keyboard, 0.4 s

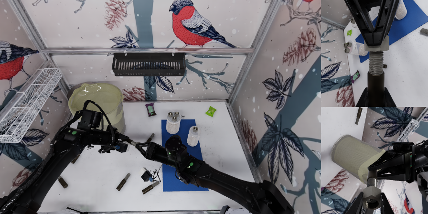R -85 635 340, -87 21 44, -36 -88 -30, 26. L -155 646 378, 70 66 29, -29 63 -72, 21. Camera 894, 0 75 67, 100 0 0

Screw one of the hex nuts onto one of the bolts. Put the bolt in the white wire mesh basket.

R> a2 w1 k22 e4 j12 x26 L> x21
